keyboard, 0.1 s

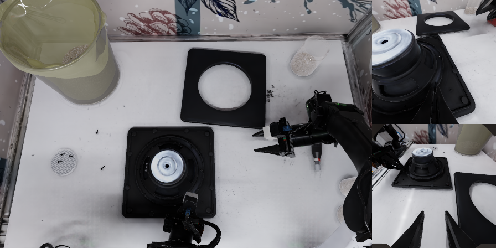R 196 751 187, -88 48 -5, -6 1 100, 41. L -1 794 27, 20 54 81, 97 2 -26, 7. Camera 848, -1 95 31, 100 1 0

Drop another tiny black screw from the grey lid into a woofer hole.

R> x1 L> d3 r1 w2 x7
